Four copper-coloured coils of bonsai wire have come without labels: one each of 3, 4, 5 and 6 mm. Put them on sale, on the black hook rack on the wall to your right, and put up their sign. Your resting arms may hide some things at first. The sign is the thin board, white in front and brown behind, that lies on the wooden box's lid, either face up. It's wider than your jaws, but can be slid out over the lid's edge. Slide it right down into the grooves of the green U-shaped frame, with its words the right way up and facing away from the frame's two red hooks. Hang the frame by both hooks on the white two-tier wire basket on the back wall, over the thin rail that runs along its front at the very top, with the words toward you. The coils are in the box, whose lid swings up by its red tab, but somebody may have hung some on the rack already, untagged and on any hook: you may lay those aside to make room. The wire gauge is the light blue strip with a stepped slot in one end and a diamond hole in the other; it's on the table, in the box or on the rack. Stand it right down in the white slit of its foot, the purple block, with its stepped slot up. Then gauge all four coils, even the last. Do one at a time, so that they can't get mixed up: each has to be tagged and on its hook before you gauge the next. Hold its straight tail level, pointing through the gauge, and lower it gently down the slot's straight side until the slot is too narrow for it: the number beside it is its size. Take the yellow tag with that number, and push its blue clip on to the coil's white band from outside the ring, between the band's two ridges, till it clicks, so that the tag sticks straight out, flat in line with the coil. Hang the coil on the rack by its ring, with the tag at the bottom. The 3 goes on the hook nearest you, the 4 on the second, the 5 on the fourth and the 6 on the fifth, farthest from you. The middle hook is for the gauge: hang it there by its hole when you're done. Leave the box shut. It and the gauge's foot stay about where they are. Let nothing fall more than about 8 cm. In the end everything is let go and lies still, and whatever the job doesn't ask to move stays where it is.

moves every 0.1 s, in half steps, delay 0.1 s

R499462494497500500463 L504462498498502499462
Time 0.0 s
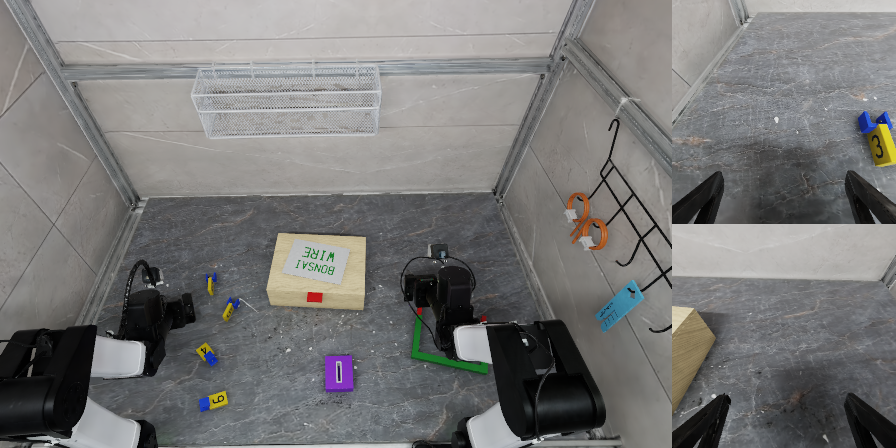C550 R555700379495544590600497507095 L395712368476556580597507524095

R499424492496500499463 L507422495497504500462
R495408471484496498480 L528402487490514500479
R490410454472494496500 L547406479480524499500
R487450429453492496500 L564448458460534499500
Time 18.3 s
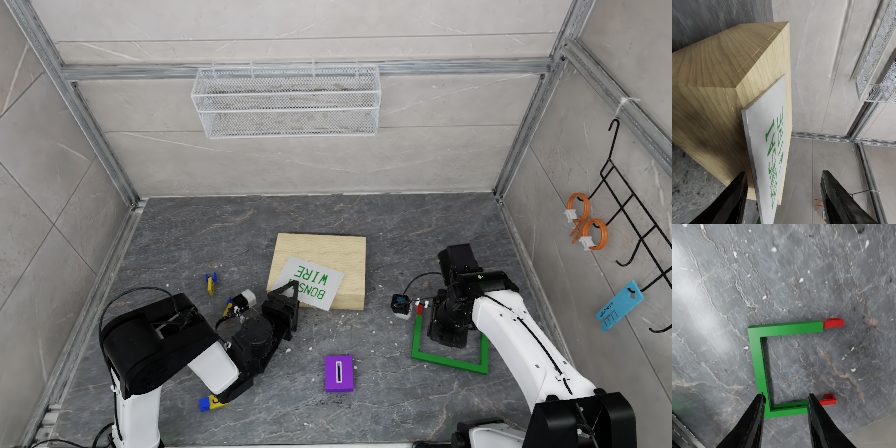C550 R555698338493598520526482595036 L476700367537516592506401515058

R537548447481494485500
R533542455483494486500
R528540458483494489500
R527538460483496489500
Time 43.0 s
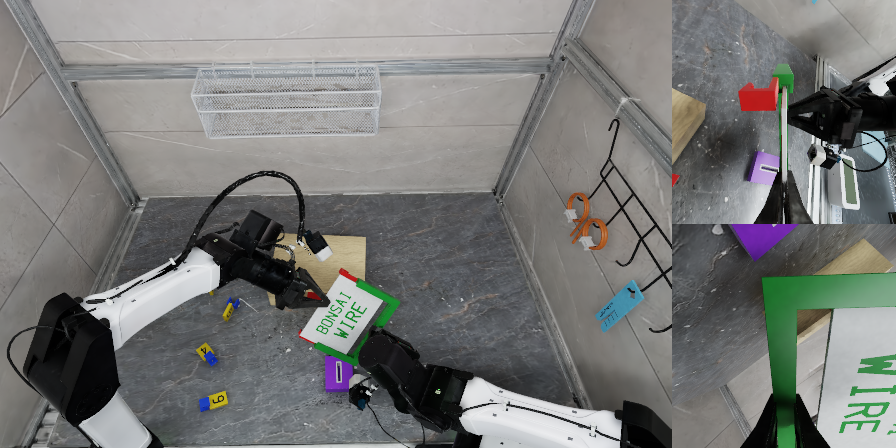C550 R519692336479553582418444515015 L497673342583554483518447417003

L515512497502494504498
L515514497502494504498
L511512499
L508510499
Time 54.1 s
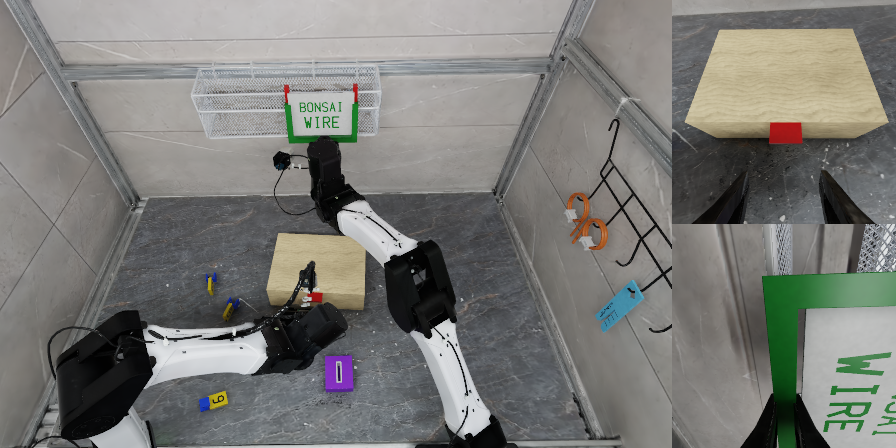C550 R493650442497504600500400504015 L485698354506562578600499493055

R510516497
R510510497
R510510497
R510510497
R510510497
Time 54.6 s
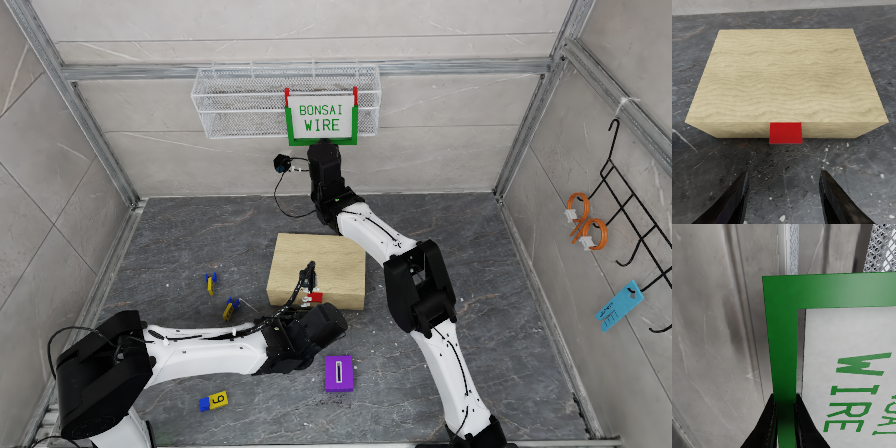C550 R493651442497504600500400504015 L485698354506562578600499493055

R508508496
R507508498
R505508497
R505508497
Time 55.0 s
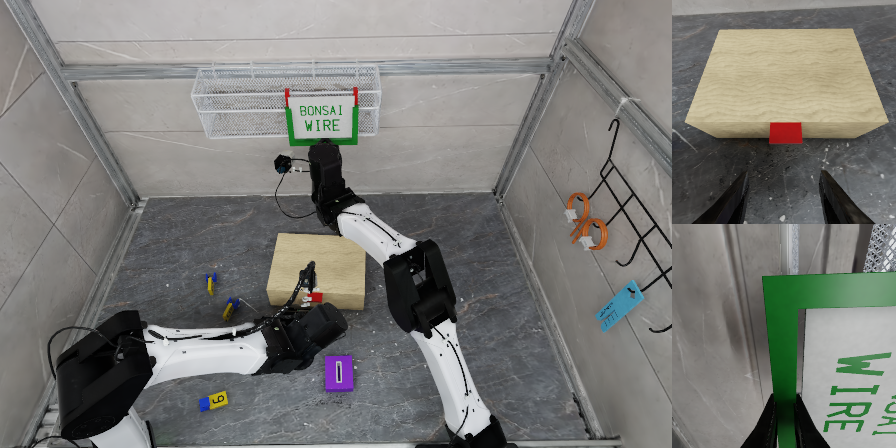C550 R493651442497503600499400503015 L485698354506562578600499493055

R505508497
R504508498
R503508500
R503508500
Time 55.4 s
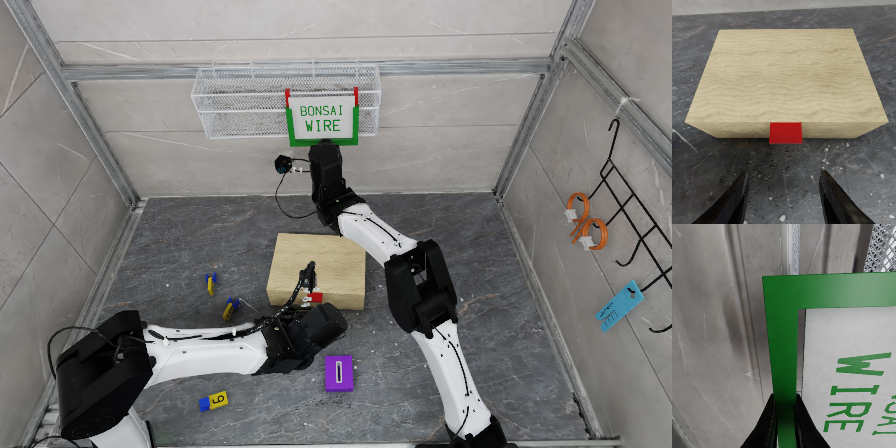C550 R493651442497504600499400504015 L485698354506562578600499493055

R503508500
R502508501
R502508501
R503508502
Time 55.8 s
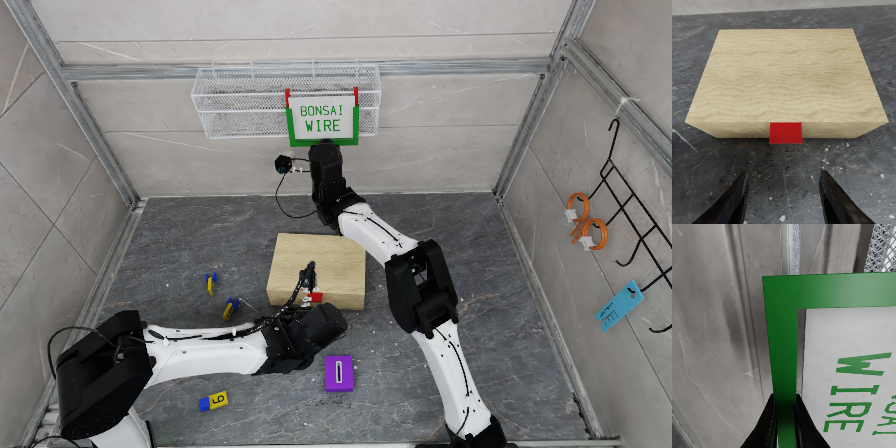C550 R493651442497505600499400505015 L485698354506562578600499493055

R502508501
R502508501
R502506504501502498490 L502512517
R502506507504502498490 L504522531
R503506510506500499490 L505528539
R501504511508500499490 L505522542
R500504510507500501490 L505506532
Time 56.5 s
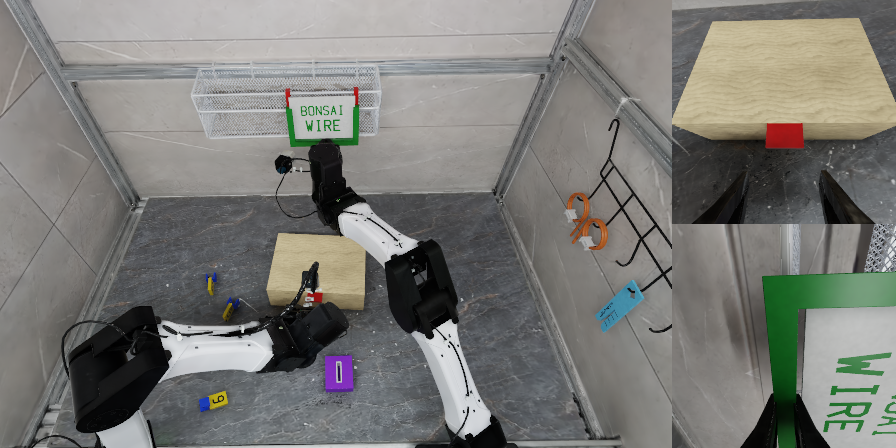C550 R494651442498505600499400505015 L485703357504564577600501494055

R500504513510500500490 L509498527
R498504516513500500490 L509496527
R496504518516500500490 L508500529
R495504516516500502490 L506498525
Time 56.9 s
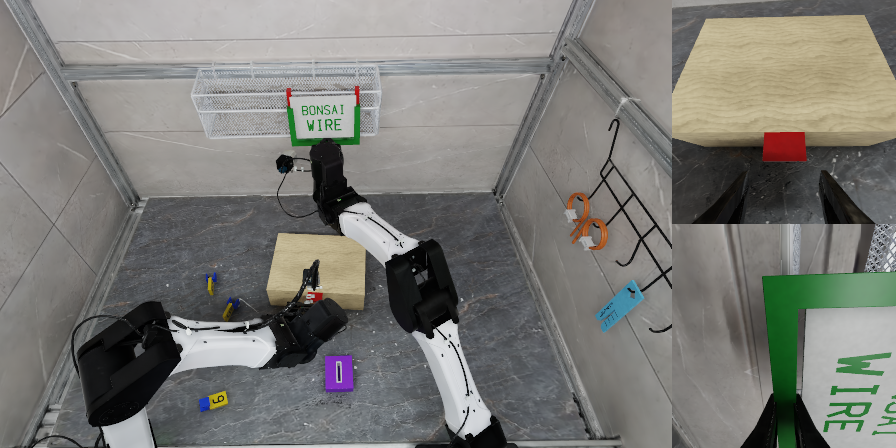C550 R494650442498504600498400504015 L486705360505564577600501493055

R494504518516498502490 L507496523
R494502518516498502490 L509492525
R495502519519498502490 L508494529
R495502519519498502490 L508496529
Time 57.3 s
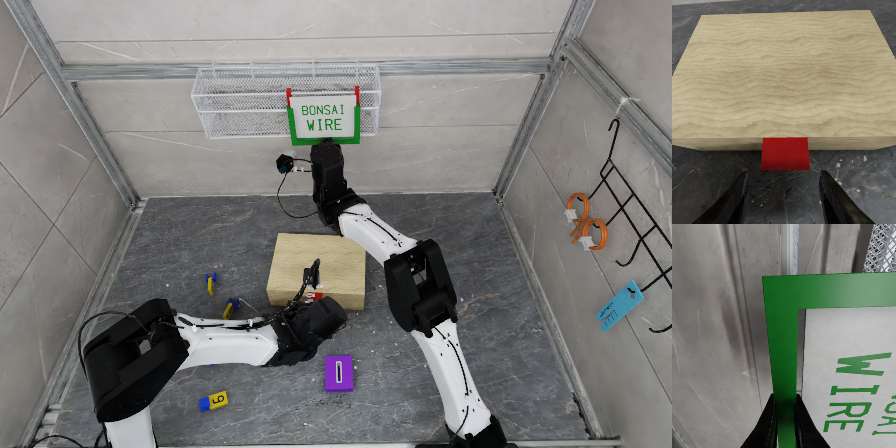C550 R494650443499501600498400501015 L486707361505564577600501493055

R494502518516498502490 L509490525
R493502515513498503490 L511484521
R493502512512498502490 L511480519
R493502512510498503490 L511480519
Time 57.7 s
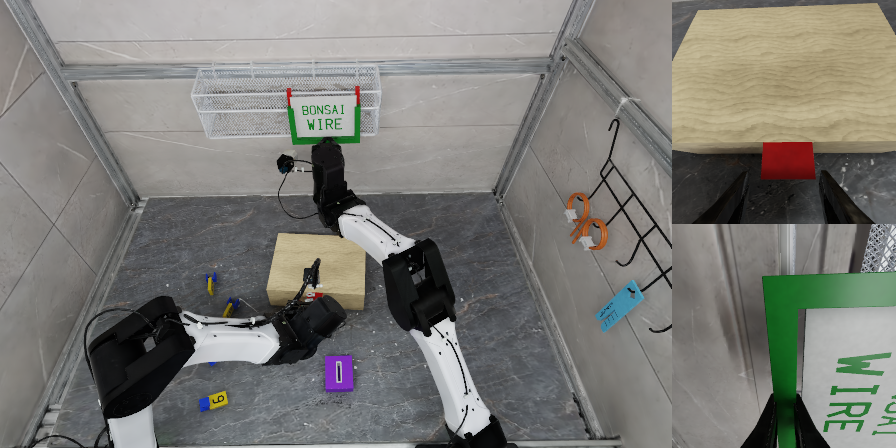C550 R495651444499499600498400499015 L486708362505564577600501493055

R493502512510498503490 L509480517
R493502509509498502490 L509482517
R495500506506498499490 L506484515
R496498505 L504492508
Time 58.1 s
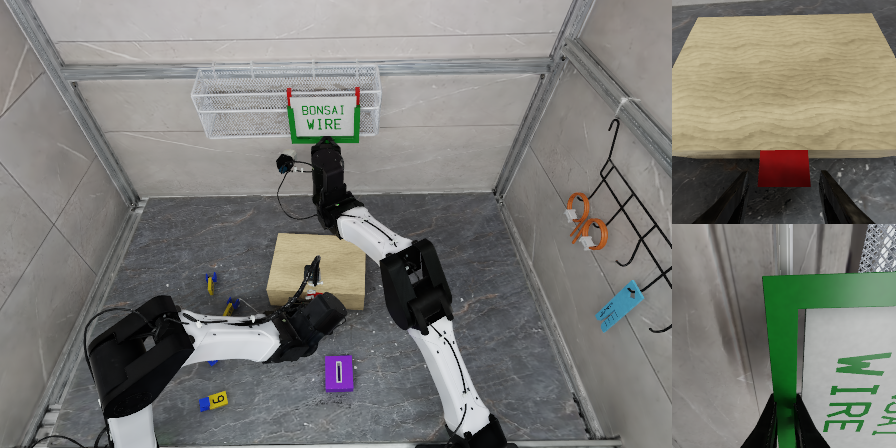C550 R494651445499494600499400494015 L487707364506563578600500493055

R496498502 L502496504
hold
hold
hold
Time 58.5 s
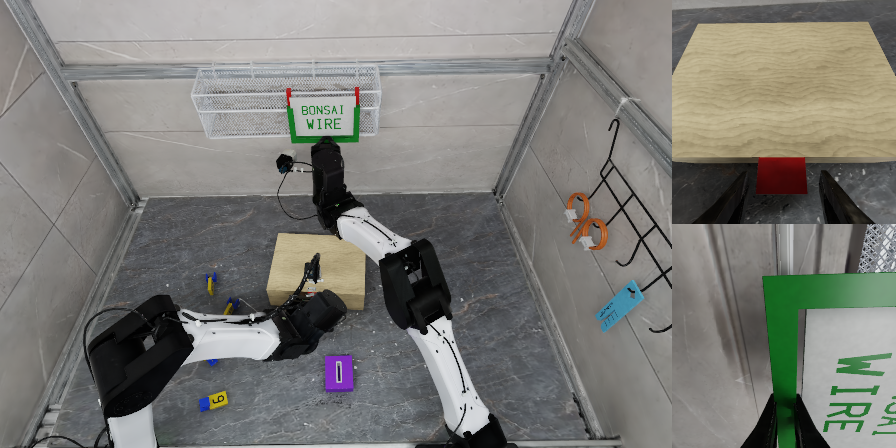C550 R494651445499494600499400494015 L487706364506562578600499493055

hold
R500500500500500500514 L498502499499500502495
R500500500499500502509 L498502499499500502495
R500500500499500502507 L498502499499500502494
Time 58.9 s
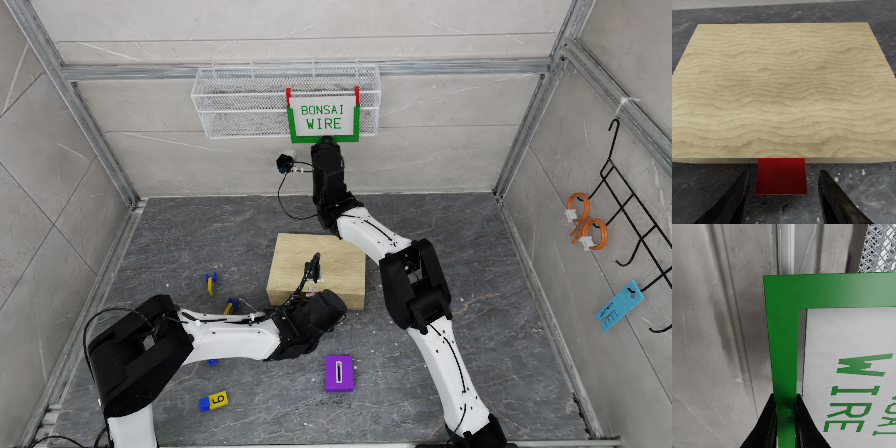C550 R494652446499495600496400495025 L487706364506562578600499493051

R497490498 L498502499499500502494
R495492496503498505500 L498502499499500502494
R495492496 L498502499499500502494
R495492496 L497504498499500502494
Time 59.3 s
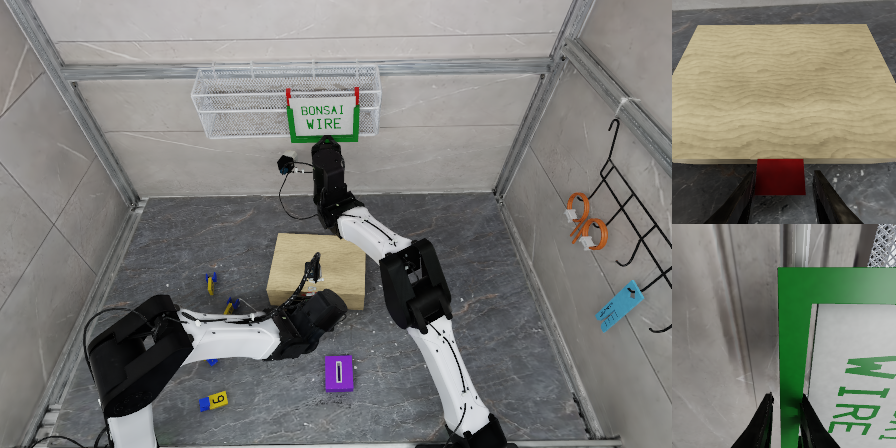C550 R494652446499495600496400495023 L487706364506562578600499493043

R498492496 L497504498499500502494
R498492496 L497504498499500502494
R498492496 L500502497499500502494
R498494496 L501502498500500500494
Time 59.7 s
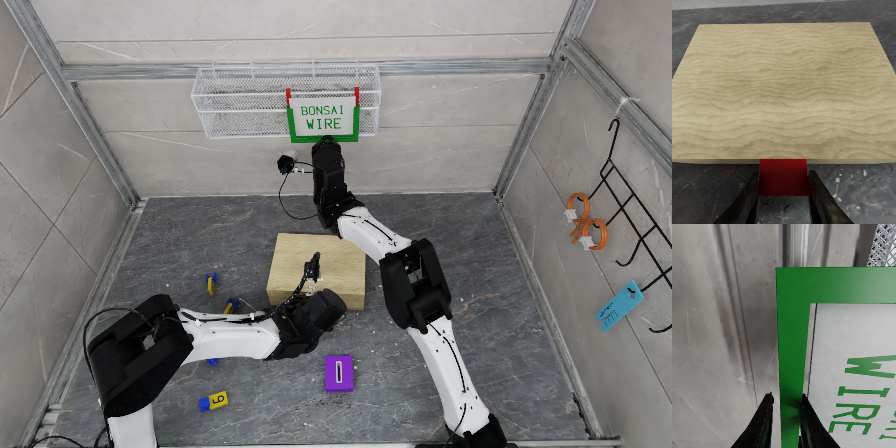C550 R494652446499495600497400495023 L486706365505563578600500493036

R498494496 L502500497500502500494
R500494497 L502500497500502500495
L502500497500500500495
L501500498500500500507
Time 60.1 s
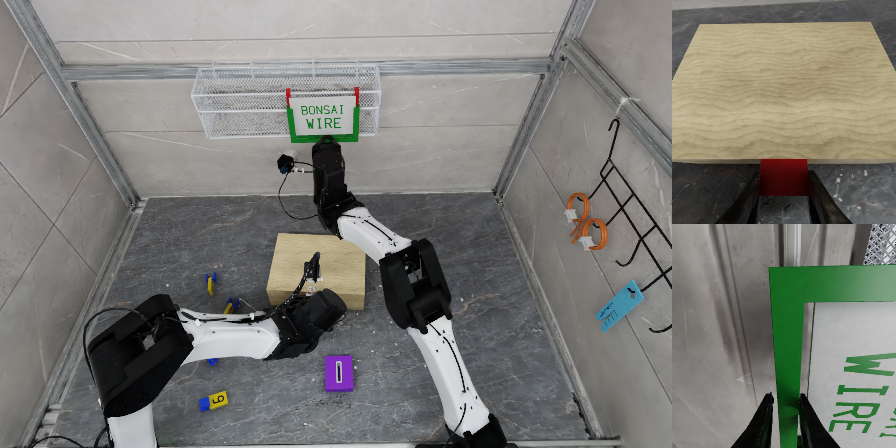C550 R494651446499494600498400494023 L486706365505563578600500493036

hold
R500496490
R501496480
R501494473
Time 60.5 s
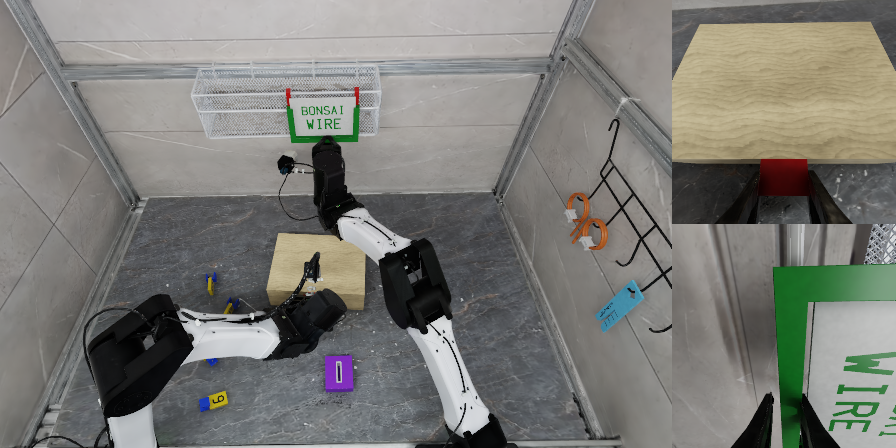C550 R494652445498492600499400492023 L487706365505563578600500493036

R505494468
R504496447494502498500
R504496434494502498500
R503498438494504498500
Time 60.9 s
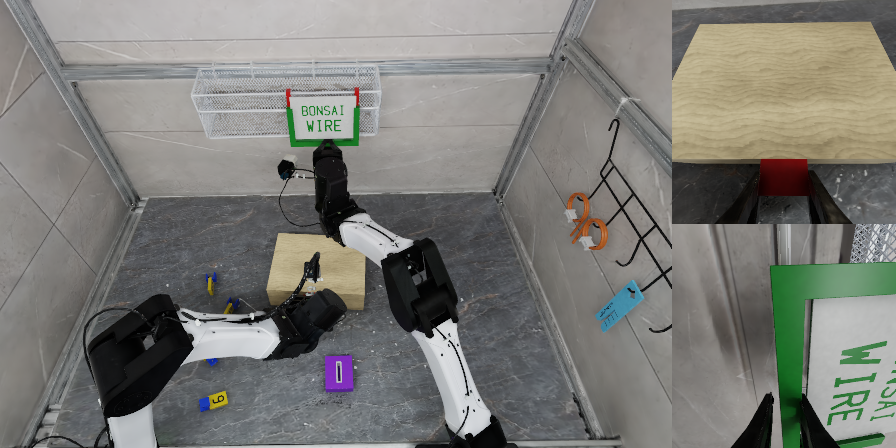C550 R495651438497492600500400492023 L487706365505563578600500493036

R504504447495504496500
R503508454495504496500
R505496455
R507470459
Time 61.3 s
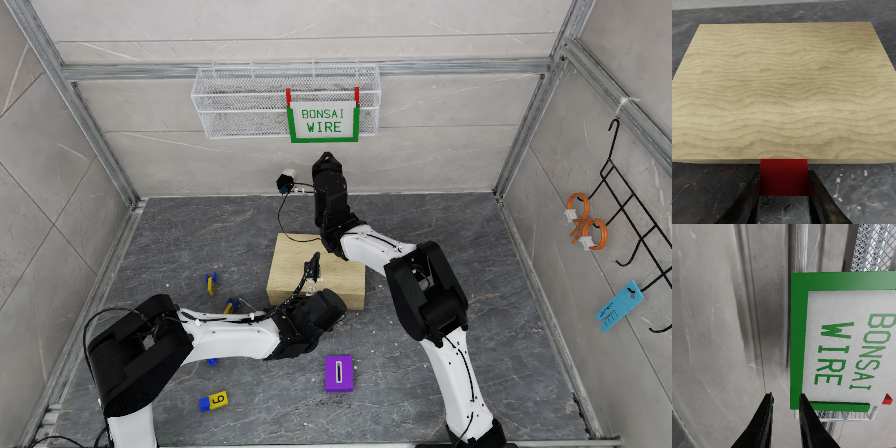C550 R494657431497497600497400497023 L487706365505563578600500493036

R506454464506504502500
R506454467508504503500
R505464471504504501500
R504474472
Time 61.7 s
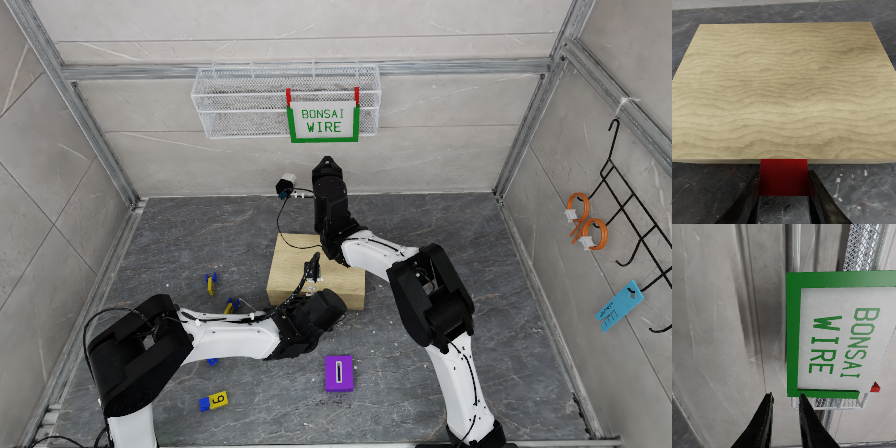C550 R495654427497495600499400495023 L487706365505563578600500493036

R504478472
R504476475
R505474481
R504472488
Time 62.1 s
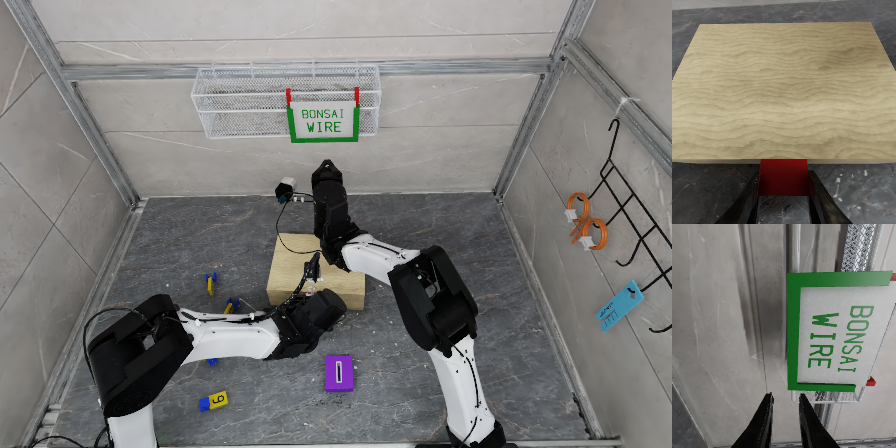C550 R495654425497495600498400495023 L487706365505563578600500493036

R506474489
R505476491
R505476491
R502478491
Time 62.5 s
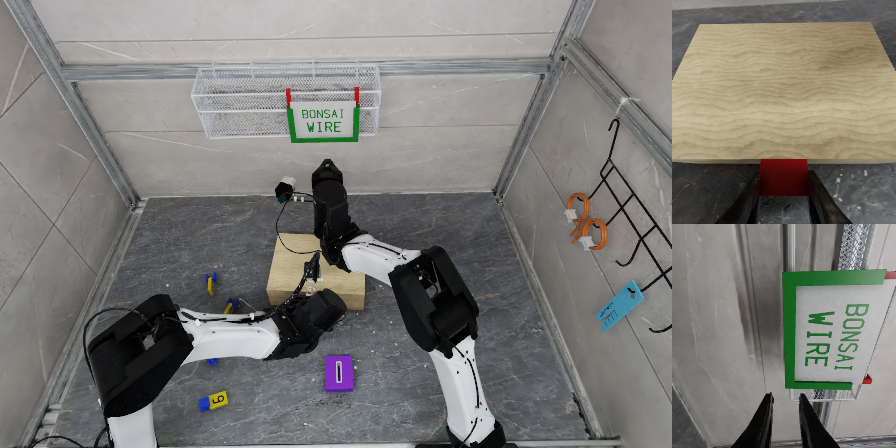C550 R495653424498494600499400494023 L487706365505563578600500493036

R501488493
hold
R499510502
R500514503
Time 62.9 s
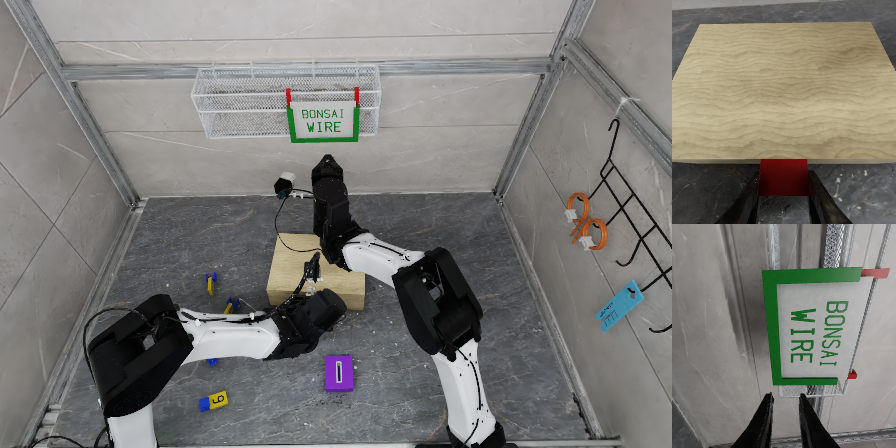C550 R495649423499492600499400492023 L487706365505563578600500493036

R500512503
R500510503
R500508503
R499506502
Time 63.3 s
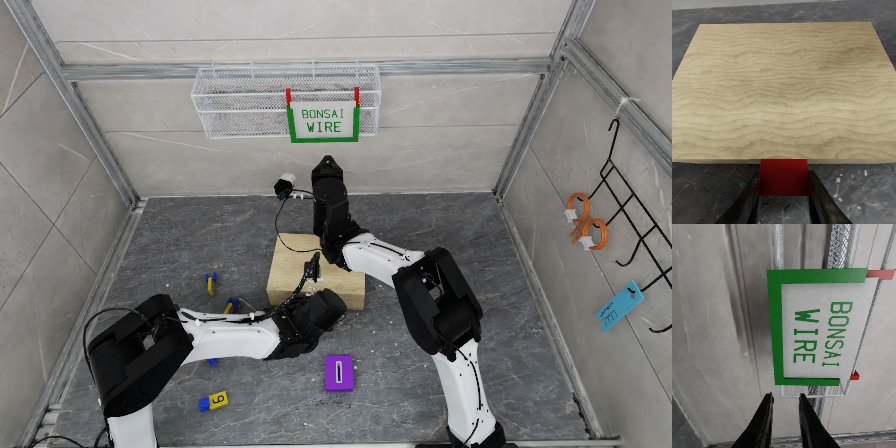C550 R495650423499494600498400494023 L486706365505563578600500493036

R499506502
R499504502
R500504503
R530504501501502506530
R560504499503506510530
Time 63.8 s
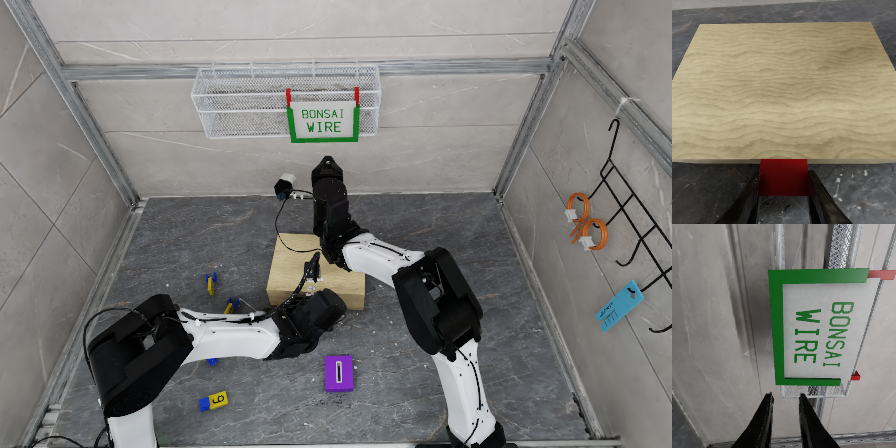C550 R495651423499494600498400494036 L486706365505563578600500493036

R583500495504506514516
R572474496510506516500
R574452490515506522500
R571448485520506526500
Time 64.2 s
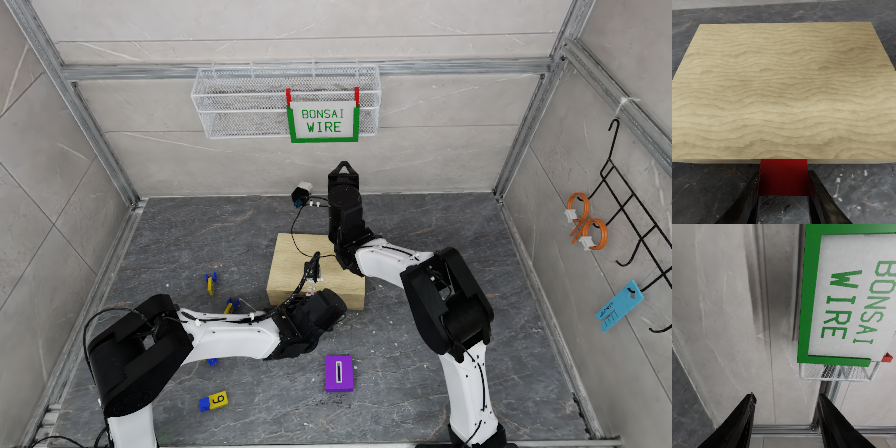C550 R508656423505498600498400498052 L486706365505563578600500493036

R580458476519508528500
R556462483517504524500
R565464483517508526500
R570464476519510531500
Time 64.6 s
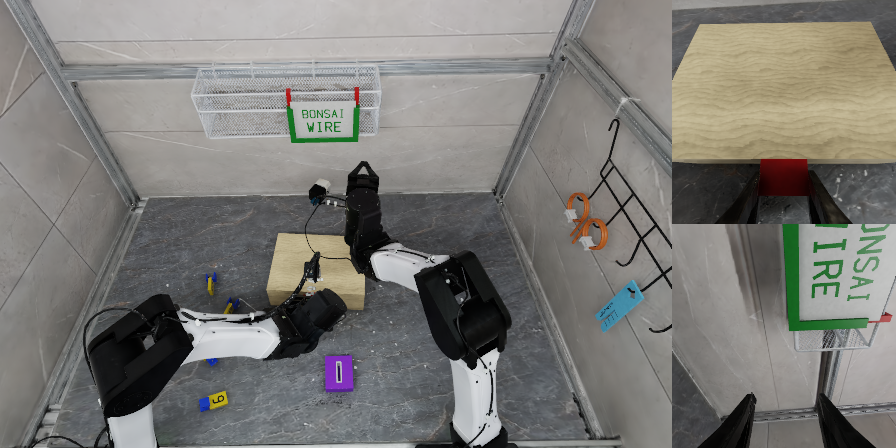C550 R518655420509495599506400495052 L486706365505563578600500493036

R582468468520512533500
R566464478519510528500
R570462473519512531500
R572466467520516533500
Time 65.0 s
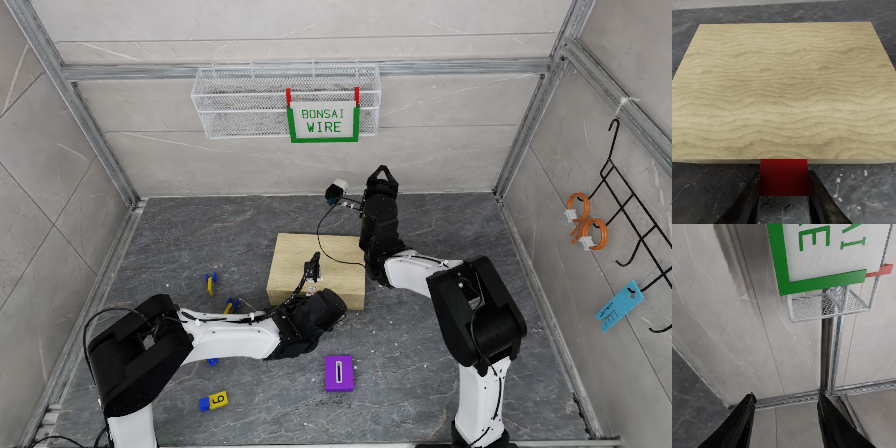C550 R528655416515493599515402490052 L486706365505563578600500493036

R581472459520518536500
R589470456521522537500 L499472504503500500500
R591472452523522541500 L499442507
R582474455521520537500 L499426507506500499500
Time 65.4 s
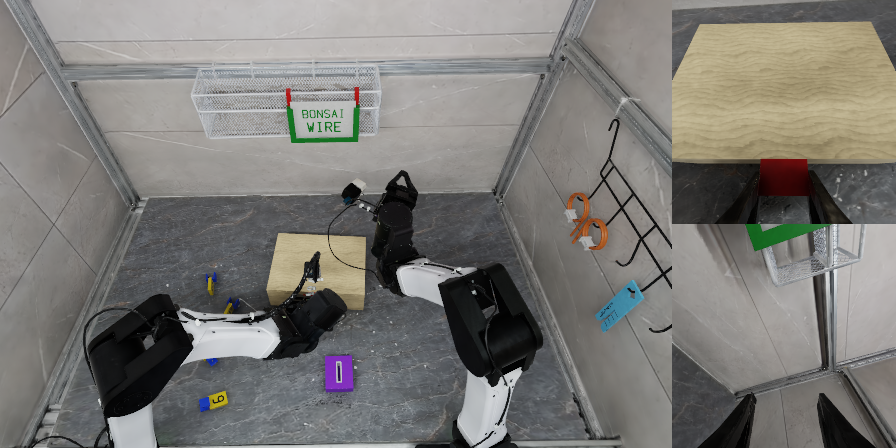C550 R540655410526492596526405485052 L486706365505564577600501493036

R579474455523522539500 L502400517510502497500
R578476452522522540500 L504382524514502496500
R572480455521520537500 L503378528515502494500
R574482452520522539500 L505370539519502492500
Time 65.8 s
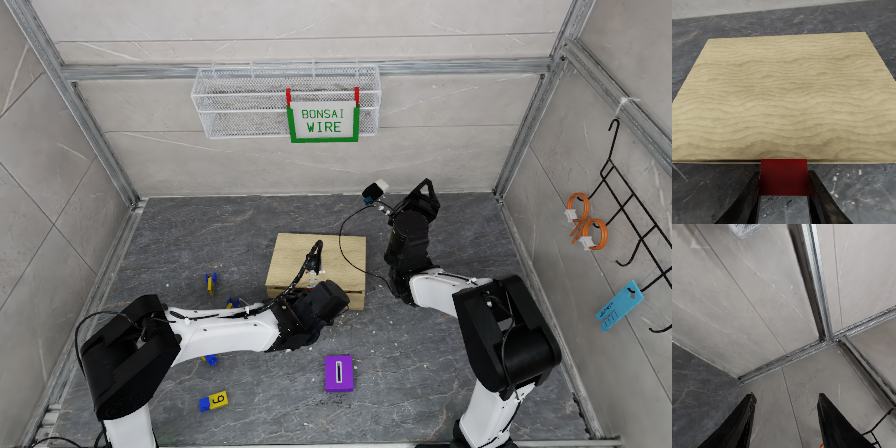C550 R551654403537491592538411476052 L487698365503565576600504493036

R573484450520522539500 L505366552520500491500
R567488454520520536500 L505370555521500489500
R568492452517522536500 L507366569524500486500
R567498451516522538500 L508366580526498483500
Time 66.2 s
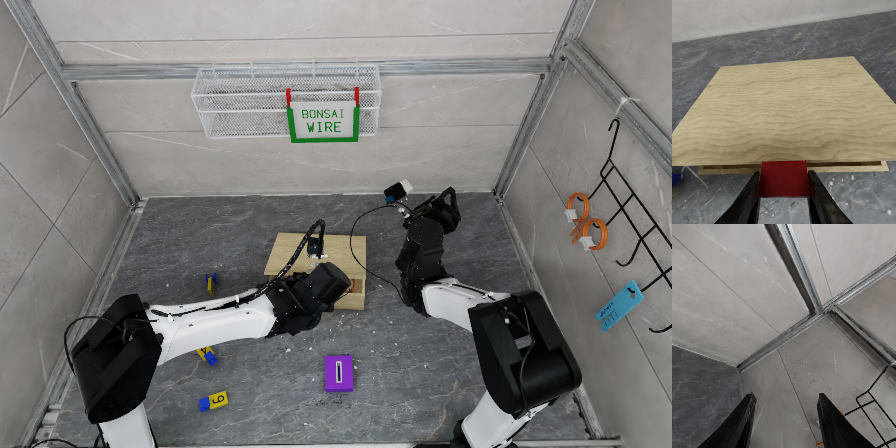C550 R561651395548490587548420465052 L487688369503564577599507491036

R562504454514520534500 L508372580525496481500
R561506452511522534500 L508378590526496480500
R561512452511522534500 L508394593524496483500
R556514455508520532500 L507418585520496488500
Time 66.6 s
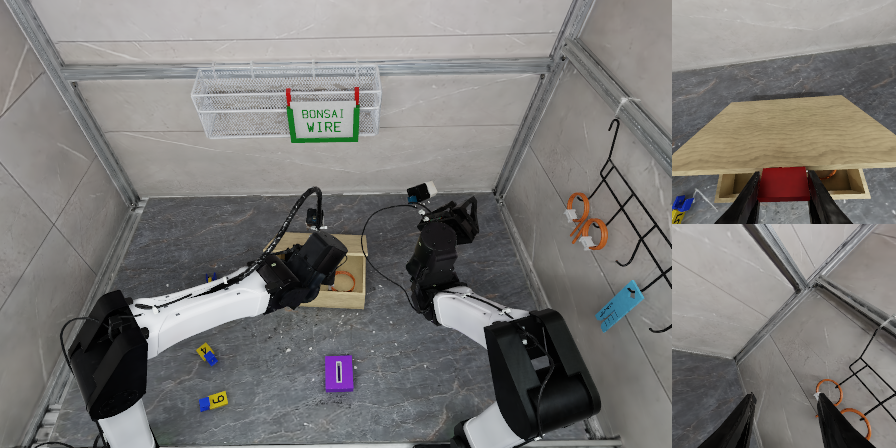C550 R570650388558493581556431454052 L488673379505559581599505491036

R558516452510520533500 L507430587517496488500
R558518449508522535500 L509442589515498491500
R552520454508520532500 L509452581513500493500
R551520451507522533500 L510462584512502494500
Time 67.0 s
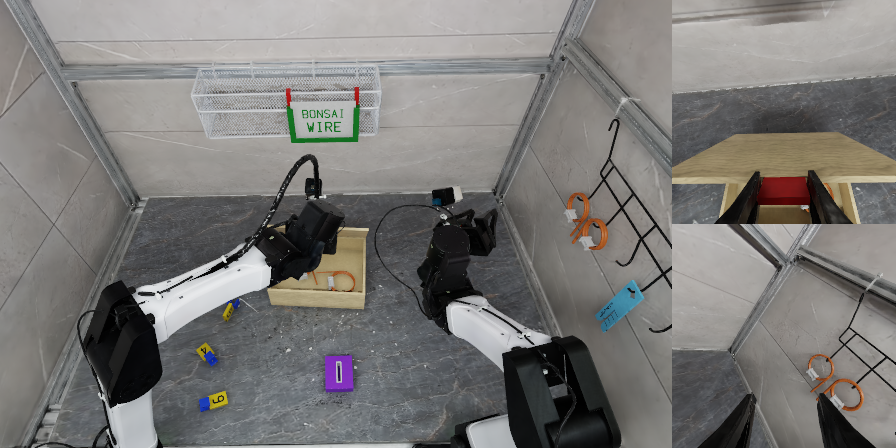C550 R578650380566497575561443445052 L488663392505553585600502494036

R553524450507522533500 L509472586511502496500
R548526452504520531500 L511476583511502496500
R548528449504522531500 L510486587509504495500
R545530446504522534500 L512494588508504496500
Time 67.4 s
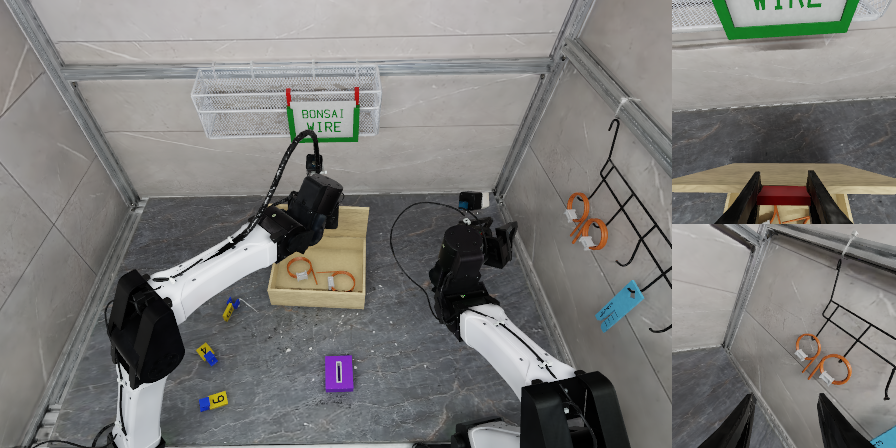C550 R585649372573504569563456436052 L489659404504549587600501494036

R541530451501520531500 L511498583507504498500
R539526447502522532500 L513508584507504498500
R538520446505524532500 L511516583506506499500
R534512450506522531500 L512518576506506499500
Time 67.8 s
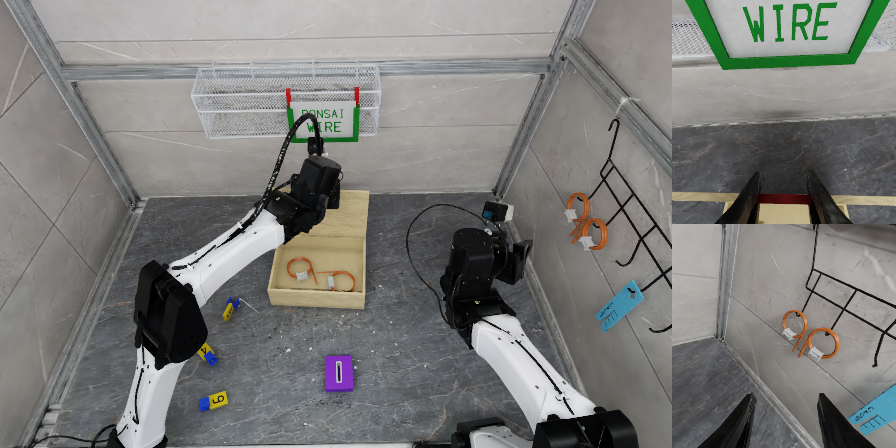C550 R591653364577514562562466430052 L490657418504545589600500495036

R534506440511526534500 L511520550502506501500
R533506429510528539500 L510518523499506502500
R521508415512532543500 L508516506497506500500
R511512412511532541500 L508514503497506500500
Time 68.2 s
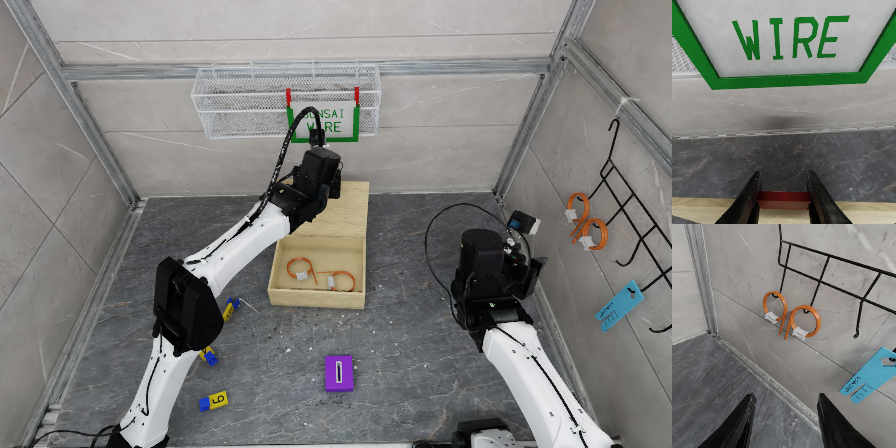C550 R595653354580525554559482421052 L490658424504543590600500495036

R505516430505526532500 L508514503497506500500
R493520441499522524500 L508514503497506500500
R482516452496518518500 L508514503499506502500
R478508457497516513500 L506514502
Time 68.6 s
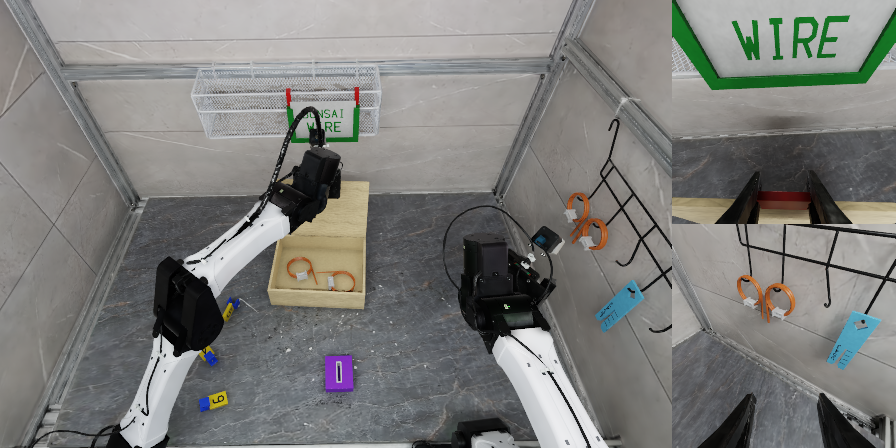C550 R594654346580536549554495416052 L490658424505543590600500495036

R484504459498516509500 L506514502
R491506463496516505500 L506512499
R495502468496514502500 L504512498
R495498473497514500500 L505512497
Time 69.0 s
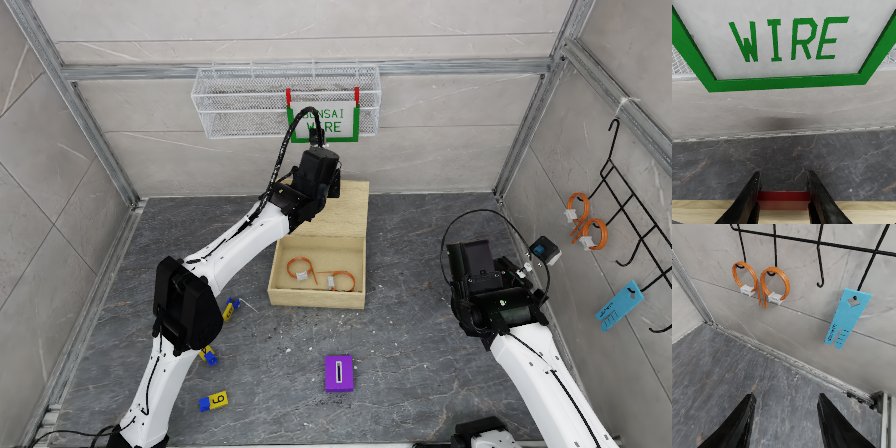C550 R590656341579541546551499414052 L490658425506542590600499494036

R496494476498512499500 L502512497
R496494476498512499500 L501512496
R497492478498512496500 L498510496
R502492484497510495500 L498510496
